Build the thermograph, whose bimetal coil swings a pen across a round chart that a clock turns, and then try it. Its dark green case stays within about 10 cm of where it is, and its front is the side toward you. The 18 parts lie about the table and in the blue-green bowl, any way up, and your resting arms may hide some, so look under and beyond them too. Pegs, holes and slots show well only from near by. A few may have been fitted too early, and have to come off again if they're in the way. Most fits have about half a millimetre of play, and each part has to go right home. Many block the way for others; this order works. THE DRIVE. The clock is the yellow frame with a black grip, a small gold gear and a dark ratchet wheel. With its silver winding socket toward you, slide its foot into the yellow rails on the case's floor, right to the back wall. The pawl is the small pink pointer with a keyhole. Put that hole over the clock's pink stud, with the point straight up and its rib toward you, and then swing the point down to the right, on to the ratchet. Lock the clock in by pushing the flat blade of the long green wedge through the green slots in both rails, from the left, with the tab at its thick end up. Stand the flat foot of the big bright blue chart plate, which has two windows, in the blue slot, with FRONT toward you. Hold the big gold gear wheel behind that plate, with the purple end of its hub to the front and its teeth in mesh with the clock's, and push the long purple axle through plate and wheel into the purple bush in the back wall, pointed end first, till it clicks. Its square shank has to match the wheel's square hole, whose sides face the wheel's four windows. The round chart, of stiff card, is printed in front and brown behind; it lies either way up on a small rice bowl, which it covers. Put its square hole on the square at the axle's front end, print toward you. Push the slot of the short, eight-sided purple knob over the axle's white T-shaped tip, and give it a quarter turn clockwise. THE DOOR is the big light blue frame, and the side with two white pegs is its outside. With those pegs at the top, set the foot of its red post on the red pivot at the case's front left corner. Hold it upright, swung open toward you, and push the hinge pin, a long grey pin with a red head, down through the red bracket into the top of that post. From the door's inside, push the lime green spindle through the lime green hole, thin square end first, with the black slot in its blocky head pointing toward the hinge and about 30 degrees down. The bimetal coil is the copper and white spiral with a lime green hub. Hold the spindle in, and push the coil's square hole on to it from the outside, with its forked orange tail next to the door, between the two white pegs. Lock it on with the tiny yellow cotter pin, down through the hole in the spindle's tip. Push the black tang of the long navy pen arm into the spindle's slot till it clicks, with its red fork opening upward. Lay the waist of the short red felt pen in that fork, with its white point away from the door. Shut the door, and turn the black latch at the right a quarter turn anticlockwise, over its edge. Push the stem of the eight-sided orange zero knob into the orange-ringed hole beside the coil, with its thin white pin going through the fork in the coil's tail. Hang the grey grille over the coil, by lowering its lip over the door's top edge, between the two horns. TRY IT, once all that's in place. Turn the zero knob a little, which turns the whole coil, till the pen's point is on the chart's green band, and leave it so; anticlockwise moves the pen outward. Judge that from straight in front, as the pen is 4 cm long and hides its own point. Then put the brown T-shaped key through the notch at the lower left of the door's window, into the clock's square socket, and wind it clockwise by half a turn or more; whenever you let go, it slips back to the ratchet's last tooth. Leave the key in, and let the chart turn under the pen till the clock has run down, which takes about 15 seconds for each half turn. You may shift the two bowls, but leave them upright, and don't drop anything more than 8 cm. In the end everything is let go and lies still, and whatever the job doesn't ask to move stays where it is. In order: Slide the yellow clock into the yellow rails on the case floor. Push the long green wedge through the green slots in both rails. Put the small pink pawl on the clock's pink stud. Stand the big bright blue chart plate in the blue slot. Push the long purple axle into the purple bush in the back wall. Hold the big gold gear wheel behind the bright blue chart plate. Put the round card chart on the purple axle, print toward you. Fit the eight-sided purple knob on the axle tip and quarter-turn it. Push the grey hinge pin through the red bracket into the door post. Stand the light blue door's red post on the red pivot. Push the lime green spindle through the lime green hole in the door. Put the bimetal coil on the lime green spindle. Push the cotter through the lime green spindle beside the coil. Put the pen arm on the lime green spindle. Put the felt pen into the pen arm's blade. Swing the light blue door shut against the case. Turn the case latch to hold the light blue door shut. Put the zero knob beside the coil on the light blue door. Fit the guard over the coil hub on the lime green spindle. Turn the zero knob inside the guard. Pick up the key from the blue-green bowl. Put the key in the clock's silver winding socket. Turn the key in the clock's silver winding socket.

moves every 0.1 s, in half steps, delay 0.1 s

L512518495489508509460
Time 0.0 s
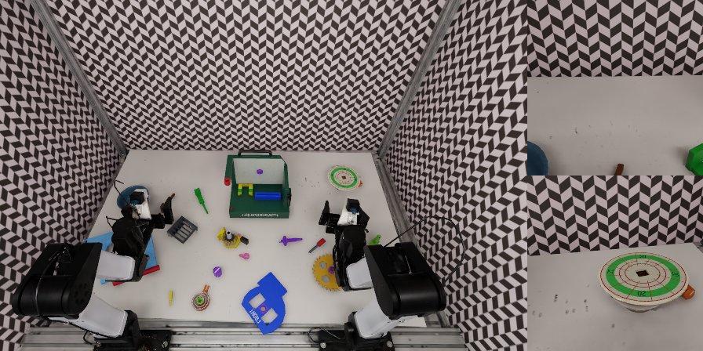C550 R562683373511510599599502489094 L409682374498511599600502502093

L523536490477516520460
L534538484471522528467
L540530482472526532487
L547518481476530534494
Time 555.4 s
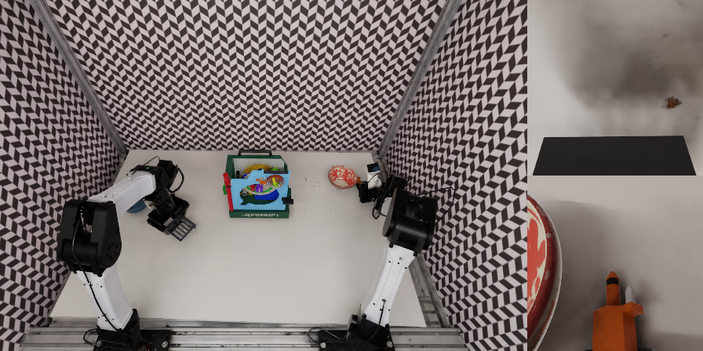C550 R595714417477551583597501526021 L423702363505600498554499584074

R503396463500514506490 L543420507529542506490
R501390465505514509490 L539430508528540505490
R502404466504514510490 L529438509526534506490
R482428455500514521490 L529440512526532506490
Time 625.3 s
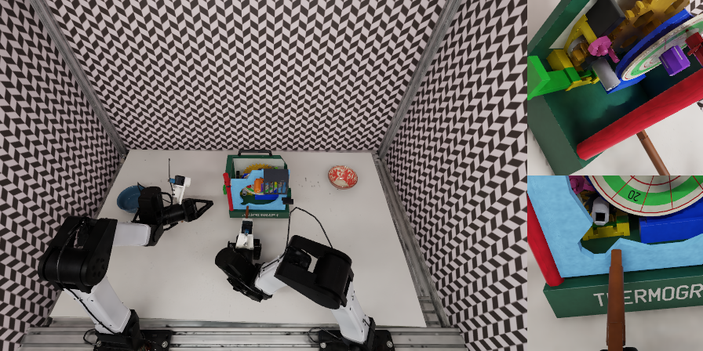C550 R484699358499524597599510499006 L454687374583523551551431449023

R478480569500496518494
R478480569500494518495
R480480568500494518495
R481478564500494521495
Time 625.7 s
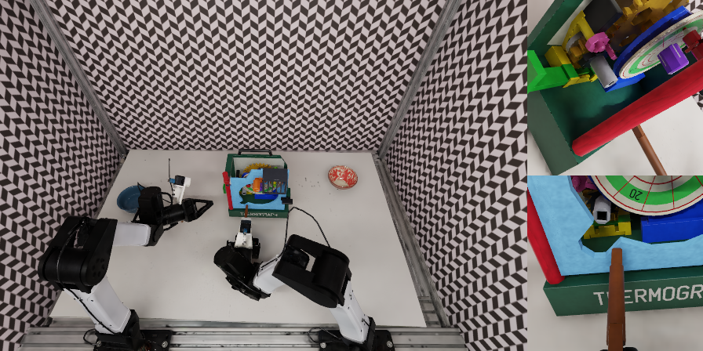C550 R483700359499524597600510499006 L454687374583523551551431449023

R483478563500494521495
R483478563500494521495
R483478563500494521495
R483478563500494521495
R483478563500494521495
R483478563500494521495
R485478553500496521495
R487478543500498521495
R488478535500498521495
R488478526500498521495
R487478516501498520495
R487478509500496518495
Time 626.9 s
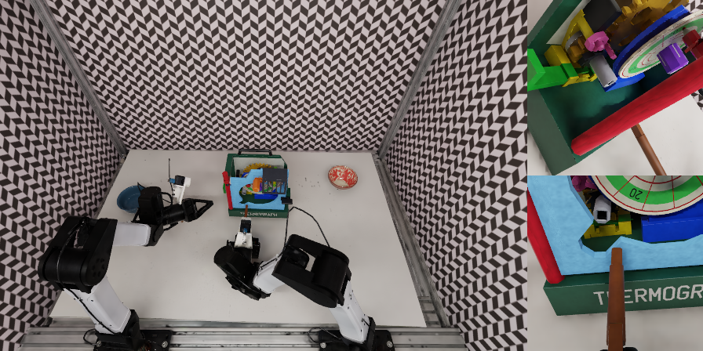C550 R483700359499524597599510499006 L454687374583523551551431449023

R487480500500496518495
R488480495500496516495
R487480491500496516495
R490478488500496513495
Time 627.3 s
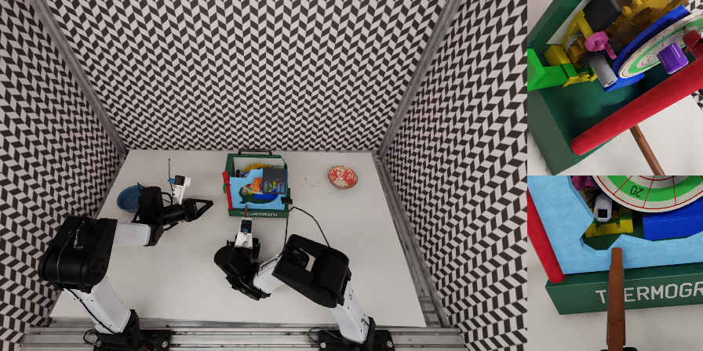C550 R483700359498524597599512499006 L454687374583523551551431449023

R488476484500496513495
R486474481500496513495
R488472486502498514495
R491472492503498513495
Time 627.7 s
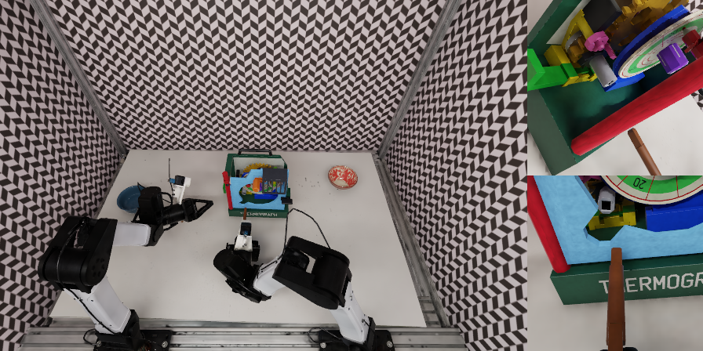C550 R482700356496525597599513500006 L454687374583523551551431449023

R495474497502500511495
R496472498502500511495
R494472500503500513495
R493470501503500513495
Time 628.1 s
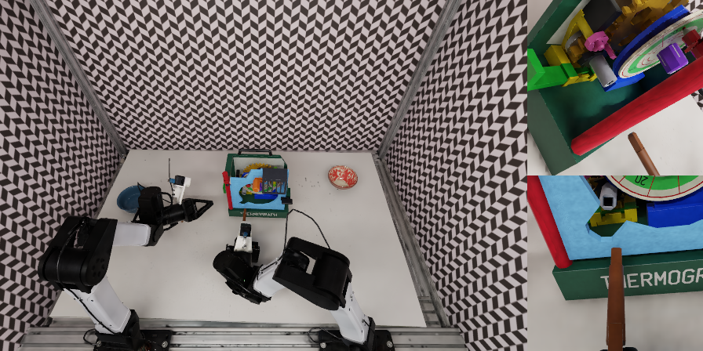C550 R482700356496526597599513501006 L454687374583523551551431449023

R494476500502500511495
R494484500502500509494
R496494498
hold
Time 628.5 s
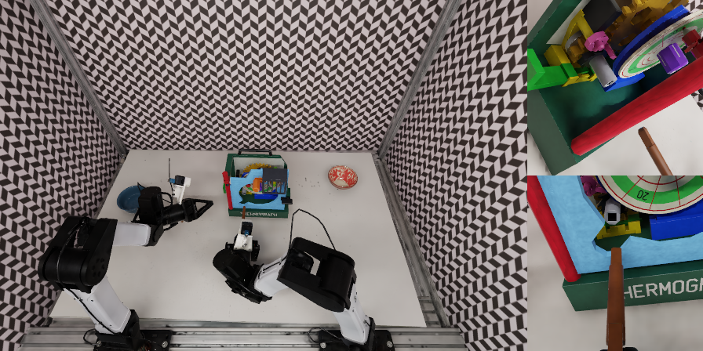C550 R481697356495524597598518501006 L454687374583523551551431449023

hold
hold
hold
hold
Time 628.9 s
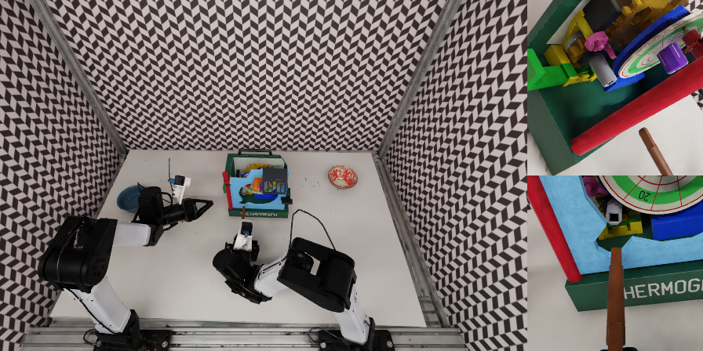C550 R481697356495524597598519501006 L454687374583523551551431449023

hold
hold
R500504503495502497494
R501508504490502495494
R498502507492502497494
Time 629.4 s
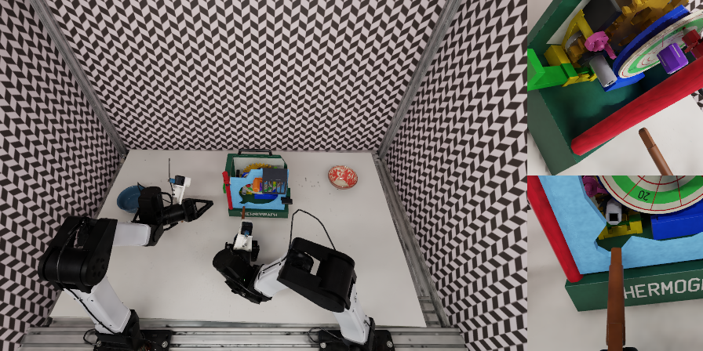C550 R481697356495525597598518500006 L454687374583523551551431449023

R491490511
R488482513497502503494
R491480513
R493484517
